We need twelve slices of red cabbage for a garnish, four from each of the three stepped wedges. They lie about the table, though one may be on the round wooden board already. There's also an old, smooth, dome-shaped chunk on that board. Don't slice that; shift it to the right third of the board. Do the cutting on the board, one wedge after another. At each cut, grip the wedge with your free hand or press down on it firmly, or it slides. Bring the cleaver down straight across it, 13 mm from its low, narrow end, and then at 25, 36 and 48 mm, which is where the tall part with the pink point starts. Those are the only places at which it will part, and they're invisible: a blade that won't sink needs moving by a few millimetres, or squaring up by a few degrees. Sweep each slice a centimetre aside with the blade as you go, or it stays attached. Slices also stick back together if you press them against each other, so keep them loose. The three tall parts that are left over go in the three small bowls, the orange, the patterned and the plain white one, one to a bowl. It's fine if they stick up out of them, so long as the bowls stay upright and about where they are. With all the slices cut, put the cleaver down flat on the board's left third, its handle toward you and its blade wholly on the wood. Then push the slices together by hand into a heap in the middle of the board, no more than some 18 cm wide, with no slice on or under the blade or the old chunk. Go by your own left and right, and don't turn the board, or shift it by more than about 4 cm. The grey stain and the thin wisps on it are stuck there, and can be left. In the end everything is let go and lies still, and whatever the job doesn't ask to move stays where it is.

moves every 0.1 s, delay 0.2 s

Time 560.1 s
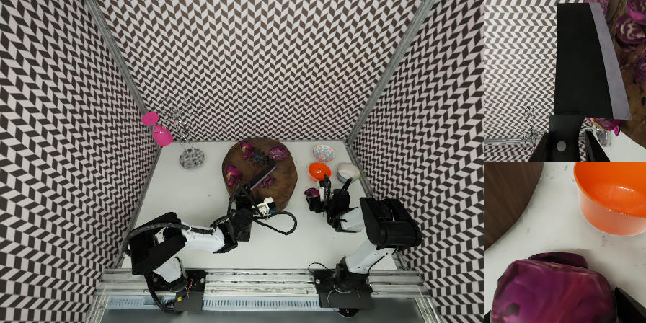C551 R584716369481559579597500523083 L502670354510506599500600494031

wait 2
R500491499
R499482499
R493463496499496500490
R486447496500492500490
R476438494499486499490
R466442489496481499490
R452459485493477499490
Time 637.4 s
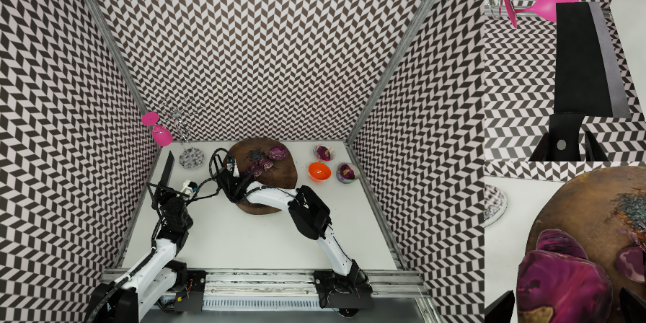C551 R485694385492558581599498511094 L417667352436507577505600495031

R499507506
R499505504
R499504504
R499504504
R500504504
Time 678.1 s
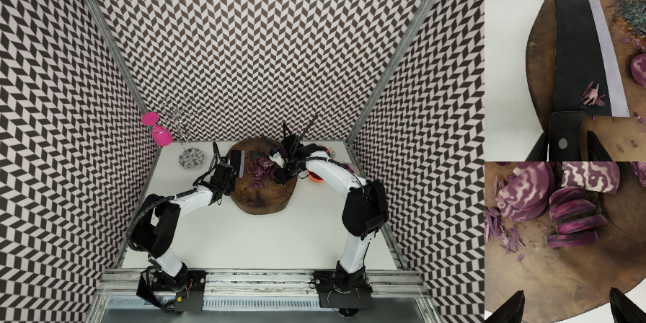C551 R541688376480595525577500563065 L480696382513569571599495487049

R500499501501500500481
R500499501500500501495
hold
hold
hold
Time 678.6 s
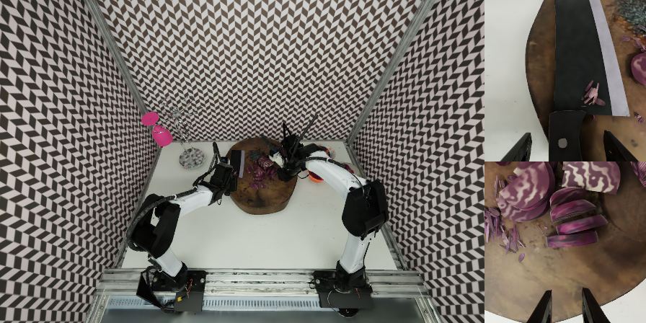C551 R541688376480595525577500564027 L481696382513569571599495487064

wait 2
R499504504500499500500 L500491501
R498510509500498500500 L500483501
R497517512500497500500 L500469500
R496523515500496500500 L501457502
R497520512501497500500 L496456492
R499516509 L489464479
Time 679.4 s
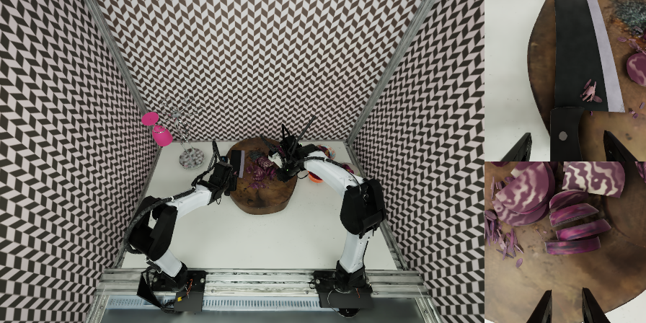C551 R540691378479595524577500564027 L480692381513570570599494487064

R500512505 L484478470498500502500
R502515501 L480491464496500503500
R503518499 L478503460494500504500
R503518499 L478508460494500504500
R503515499 L477508461495500503500
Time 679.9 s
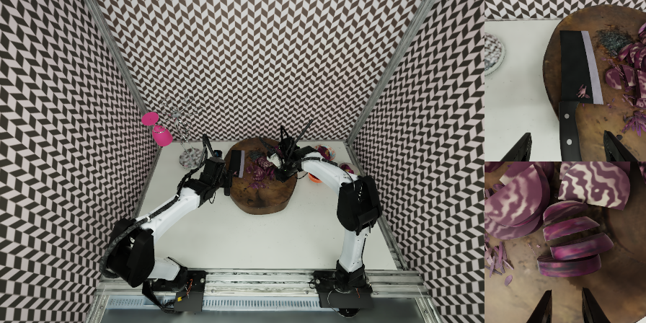C551 R539695381478594526576500565027 L476676374515566574599492487064

R503512499 L476507462497500503500
R503510499 L477508464497500503500
R501509501 L478509466497500503500
R498509503 L478509469497500502500
R494508508 L484510478497500503500
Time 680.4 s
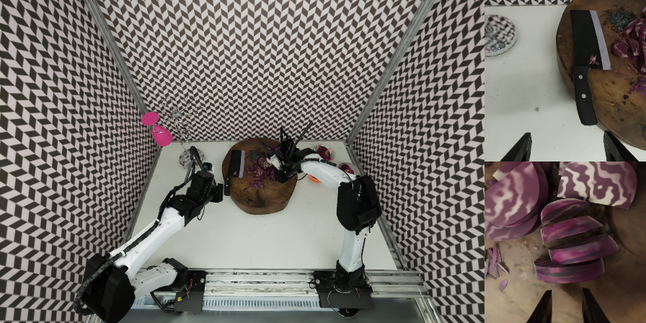C551 R539697381478594526576499565027 L468676358515566573599493486064

R490504512 L490509488496500503500
R488501515 L497509496496501503500
R489501513 L498509499496500503500
R489502511 L498509499497500502500
R487503510 L498508500497500502500
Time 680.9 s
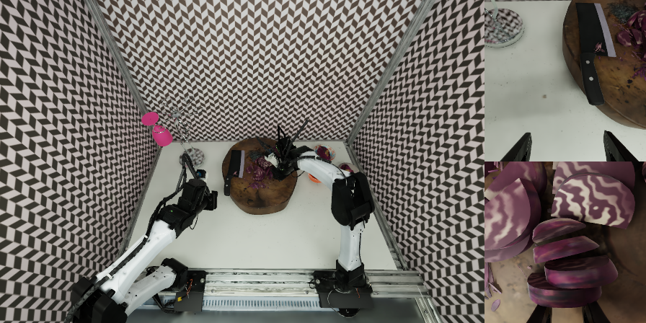C551 R536698386478594526576499565027 L463676352515566573599493486064

R490503506 L498507500497500502500
R494503501 L498505500
R498504497 L499502500
R498504497
R501502494
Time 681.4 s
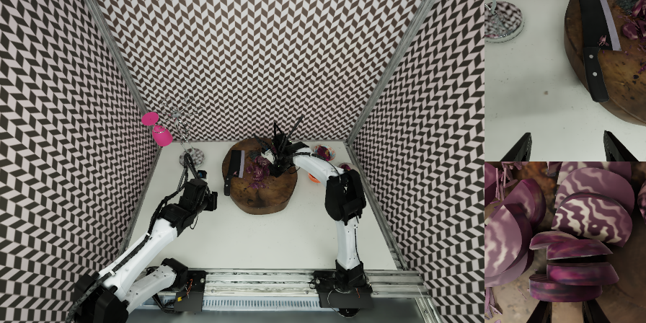C551 R533698390478594526575500566027 L463679351513569571599495487064

R504501491 L501498501
R508497488 L501498501
R512493483 L501498501
R511483485 L501498501
R510474489 L501498501
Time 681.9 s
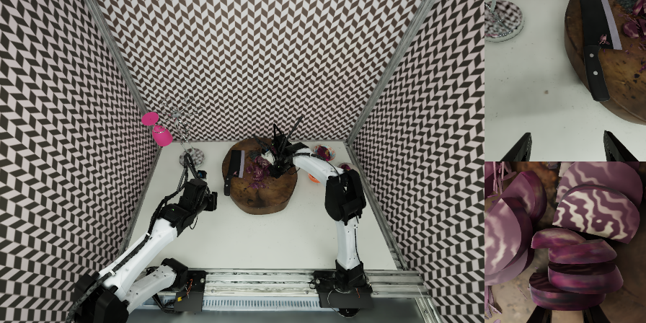C551 R534699388479595524575500566027 L463679351513569571599495487064

R507472493 L501498501
R506474495 L501498501
R504475496 L501497501
R504474497 L501497500
R504474497 L500497501
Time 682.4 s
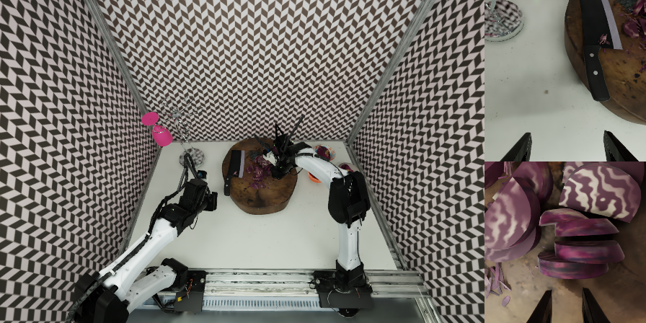C551 R535696385480595522575501566027 L463679351513569571599495487064

R504473498503499501500 L500497501
R504474498503499501500 L500497501
R503477498503499501500 L500498500
R503480498 L500498500
R503483498
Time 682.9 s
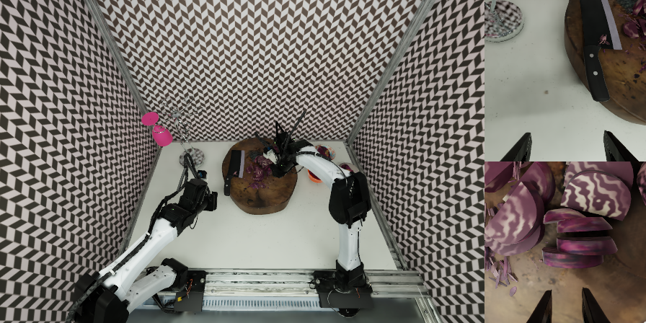C551 R535692384480595522575501566027 L463679351513569571599495487064

R503483499503499501500
R503483499503499501500
R502484500503499501500
R502489501
R501496501
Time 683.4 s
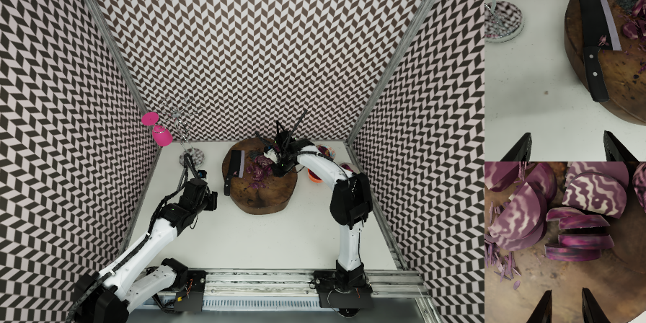C551 R536690384479595523575501566027 L463679352513569571599495487064

R501502500
R501504500
R500504500
R500504500
R500504500
R500504500
R500504500
R500504500
R500503500
R500503500
R500503500
R500503500
R500503500
R500503500
R500503500
R500503500
R500503500
R498503506499500500483 L500500500501500500530
R495503512499500500483 L500500500500500500530
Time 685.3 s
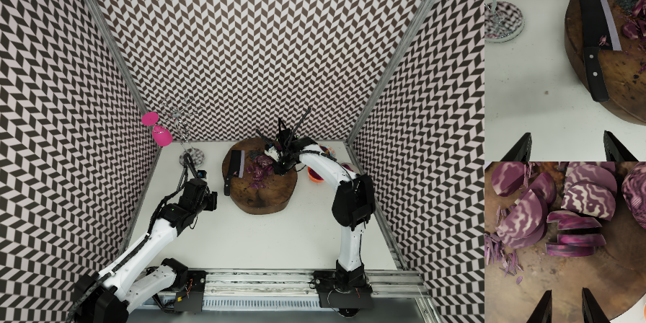C551 R536687384478594525575500566026 L463678351513569571599495487064

R492502522500500500491 L500501500500500500515
R490498527
R490497525
R492498521
R495504510
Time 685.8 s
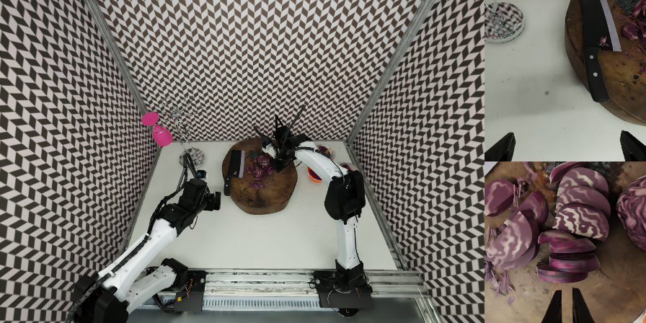C551 R534689392478594525575500566010 L463678351513569571599495487093

R498508504
R500510499
R500509499
R500511499
R500512499
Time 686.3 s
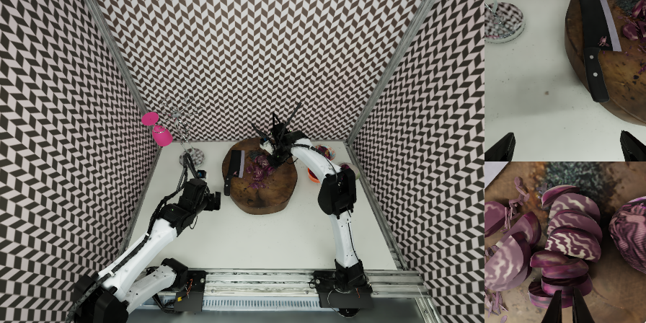C551 R532690396478594525575500566010 L463678351513569571599495487093

R499509500
R500507500
R501507498
R502508497
R505508493
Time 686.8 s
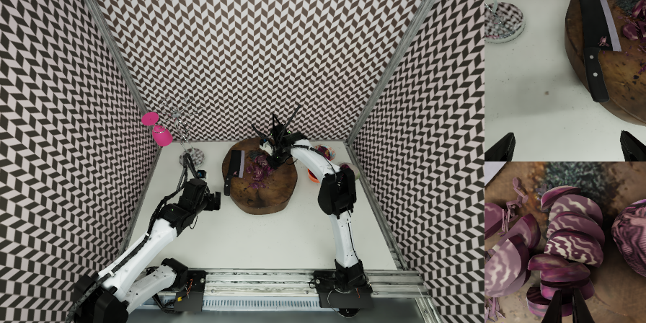C551 R531692397477594526575500566010 L463678351513569571599495487093

R509507489498500498500
R512508485497500498500
R515507483496500497500
R516507482496500497500
R516507481496500497500
